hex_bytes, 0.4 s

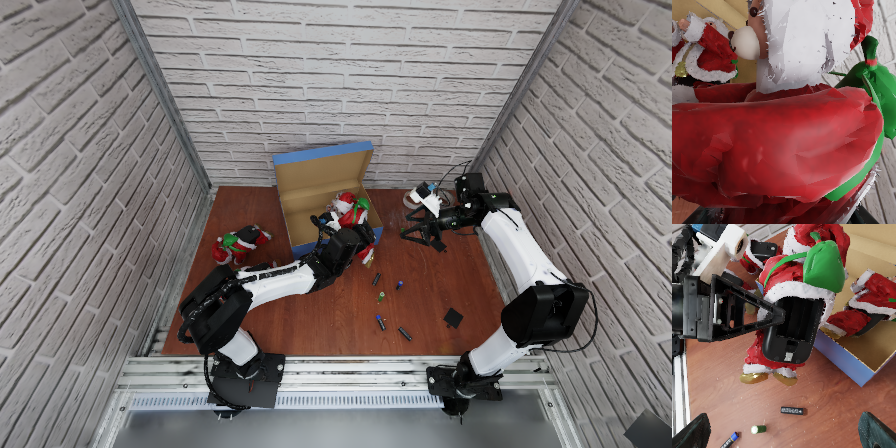R 232 611 468, -81 56 18, 38 26 89, 92. L 93 679 490, 40 35 85, 63 -78 3, 68. Camera 886, 3 79 61, 100 -4 0

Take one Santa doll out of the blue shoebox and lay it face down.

80080080080080080001E7348477F762894266B62A
